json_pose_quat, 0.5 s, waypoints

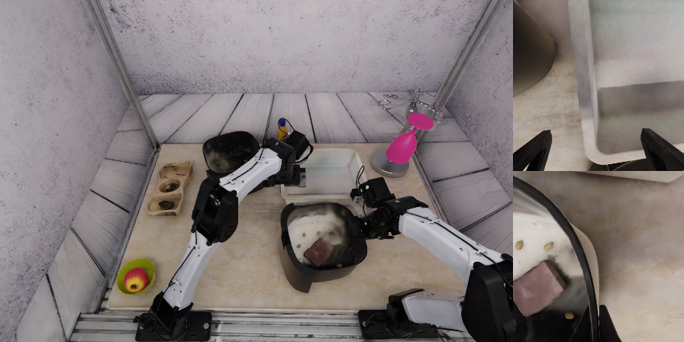R 240 -232 98, 28 14 -95, 16 -98 -9, 4. L 427 -26 113, 32 -10 -94, -8 -99 8, 84. Camera -176 53 880, 65 2 -76, 0 -100 -3
{"right": {"position": [0.240, -0.232, 0.098], "rotation": [0.058, -0.985, -0.070, -0.147], "gripper": 0.004}, "left": {"position": [0.427, -0.026, 0.113], "rotation": [0.047, 0.985, -0.035, 0.164], "gripper": 0.084}}

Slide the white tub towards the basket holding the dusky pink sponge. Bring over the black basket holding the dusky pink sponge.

{"right": {"position": [0.247, -0.233, 0.095], "rotation": [0.054, -0.983, -0.066, -0.165], "gripper": 0.000}, "left": {"position": [0.364, -0.052, 0.170], "rotation": [0.057, 0.969, -0.163, 0.177], "gripper": 0.086}}
